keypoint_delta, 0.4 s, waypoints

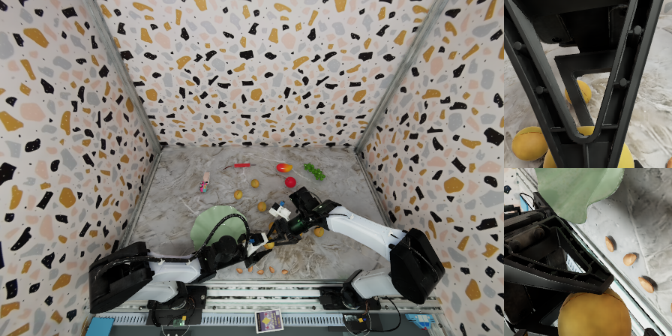R 81 738 288, -77 56 -29, 54 83 16, 66. L 59 759 284, 88 28 38, 37 10 -92, 45. Camera 876, 1 76 65, 100 -1 0

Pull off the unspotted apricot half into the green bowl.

R497504504503509504500499502 L500500500498499504502501496
